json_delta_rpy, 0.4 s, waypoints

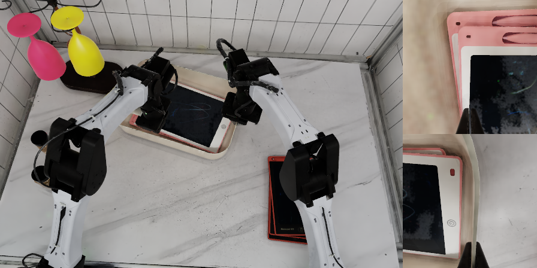R 443 -97 69, 1 6 -100, -28 -96 -6, 3. L 434 139 41, 5 -4 -100, 95 -31 6, 0. Camera 14 -3 877, 43 1 -90, 5 -100 1

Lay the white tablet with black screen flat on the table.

{"right": {"position": {"x": 0.4, "y": 0.0, "z": -0.7}, "rotation": {"roll": 0.3, "pitch": -0.1, "yaw": -0.6}, "grip": 0.00}, "left": {"position": {"x": -0.7, "y": -0.8, "z": 0.5}, "rotation": {"roll": 0.0, "pitch": -0.2, "yaw": -0.3}, "grip": 0.48}}
